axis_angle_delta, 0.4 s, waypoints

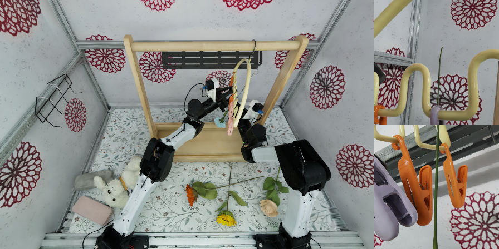R 520 -171 255, 91 25 34, 37 -86 -36, 1. L 522 -143 330, 31 -83 47, -95 -30 9, 22. Camera -59 59 798, 64 -1 -77, -1 -100 0

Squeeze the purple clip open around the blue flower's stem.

right position: -1.0 0.4 0.8; rotation: 0.41 -0.21 -0.89 7.3; gripper: 0.0
left position: 0.0 0.0 0.0; rotation: 0.22 -0.87 0.43 0.1; gripper: 1.6
